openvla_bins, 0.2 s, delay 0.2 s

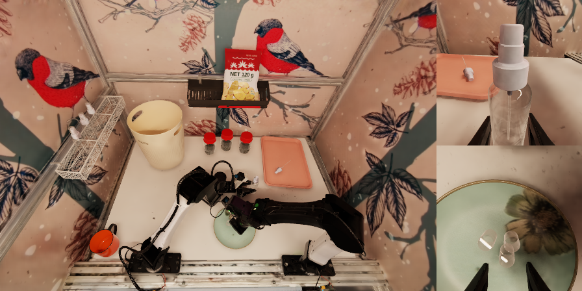R 83 341 861, -23 46 86, 70 -53 47, 39. L 172 208 979, 100 0 8, 5 75 -65, 36. Camera 916, 3 -66 -75

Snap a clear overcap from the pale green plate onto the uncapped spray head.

128 130 131 128 128 128 109 128 128 128 128 128 128 38
